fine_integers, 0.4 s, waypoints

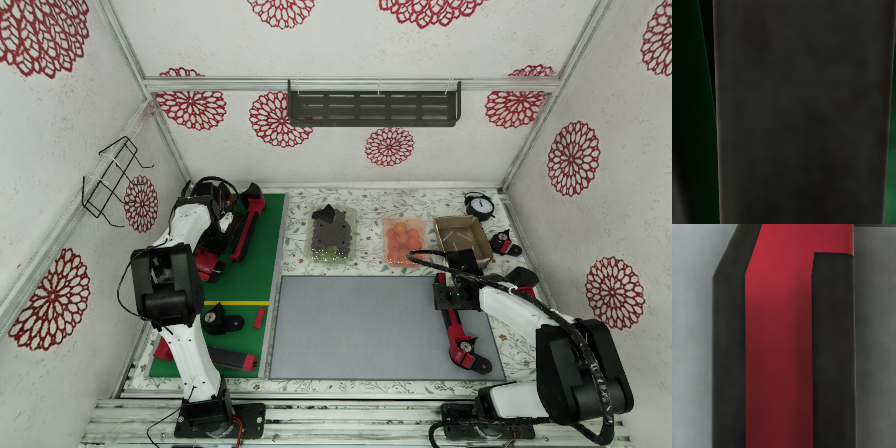R 293 -271 42, 39 -3 -92, -1 -100 3, 57. L 424 399 89, 17 22 -96, -24 -93 -26, 33. Camera -133 32 892, 63 1 -77, 0 -100 -1
29251,-27104,4235,30476,-132,6107,5750,42400,39856,8913,-28618,3842,-2052,3306

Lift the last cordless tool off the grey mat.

28916,-26990,3425,30577,16,6025,5780,41982,39811,8325,-28742,3903,-1627,0
